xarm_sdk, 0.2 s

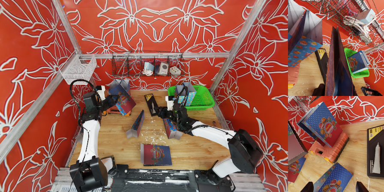R 345 25 216, 66 69 -29, 47 -69 -55, 57. L 351 298 307, 84 -46 -28, -15 -70 69, 27. Camera -151 72 881, 67 6 -74, 7 -100 -2
right.set_servo_cartesian([345.1, 24.6, 216.4, -117.7, -51.2, -21.6])
right.set_gripper_position(516)
left.set_servo_cartesian([350.6, 297.8, 306.7, 111.9, -41.6, 46.4])
left.set_gripper_position(247)

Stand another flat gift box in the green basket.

right.set_servo_cartesian([346.2, 9.6, 209.4, -131.8, -46.0, -9.9])
right.set_gripper_position(518)
left.set_servo_cartesian([327.6, 322.8, 290.6, 114.5, -49.9, 44.5])
left.set_gripper_position(214)
